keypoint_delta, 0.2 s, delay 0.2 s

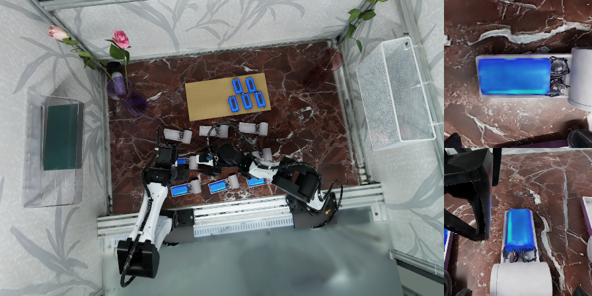R -97 1048 110, -91 41 0, 1 1 100, 77. L -198 1032 70, 0 99 15, 100 0 1, 85. Camera 1103, 0 99 16, 100 0 0

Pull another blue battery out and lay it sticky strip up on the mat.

R499499499501500494499500503 L500500500505500500496500500
